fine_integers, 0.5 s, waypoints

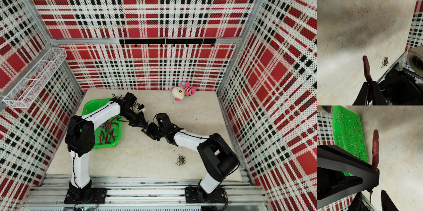R 311 11 117, 33 77 -55, -12 -54 -83, 26. L 350 8 120, -15 -69 -71, -12 -70 70, 6. Camera -127 -70 878, 64 0 -77, 0 -100 0
31058,1109,11719,-21443,3289,-2924,2635,35006,820,11958,23558,-2121,-1237,591

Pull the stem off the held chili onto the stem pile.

30934,1164,11764,-21419,3220,-3011,0,35037,748,11892,23584,-2144,-1240,304
